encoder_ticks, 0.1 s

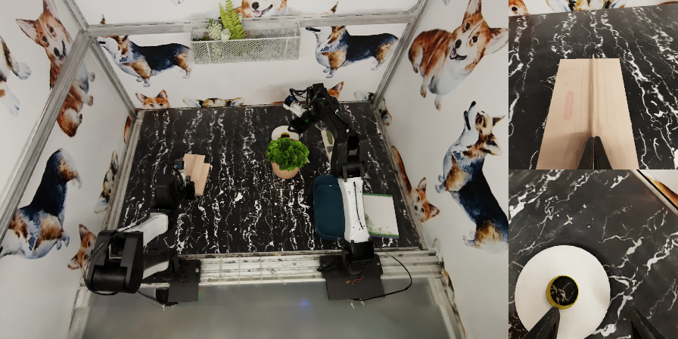R joints 5 146 133 -50 -23 -38, 584 -171 65, 36 44 -83, 77 -64 0, 62. L joints -6 69 15 23 4 2, 322 263 84, 84 -15 -52, -17 -99 0, 2. Camera -191 1 983, 52 1 -86, -3 -100 -3
2106,3713,3561,1484,1787,1617,62,1981,2829,2214,2311,2093,2069,2

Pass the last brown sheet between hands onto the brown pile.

2106,3707,3551,1483,1790,1618,62,1981,2829,2214,2310,2093,2069,0
